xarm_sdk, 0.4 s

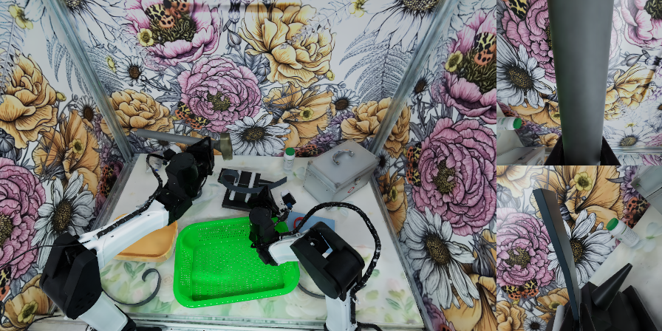R 429 -107 172, 99 -16 1, -9 -59 -80, 4. L 474 84 348, 98 -18 2, -2 2 100, 26. Camera -117 -58 877, 68 2 -73, 2 -100 -1
right.set_servo_cartesian([429.3, -106.8, 171.8, -89.3, -36.5, -99.8])
right.set_gripper_position(33)
left.set_servo_cartesian([474.2, 84.0, 347.7, 88.7, 1.2, 79.8])
left.set_gripper_position(239)

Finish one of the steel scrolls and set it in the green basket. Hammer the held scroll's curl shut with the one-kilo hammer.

right.set_gripper_position(0)
left.set_servo_cartesian([469.2, 82.4, 358.2, 88.5, 1.2, 79.3])
left.set_gripper_position(0)
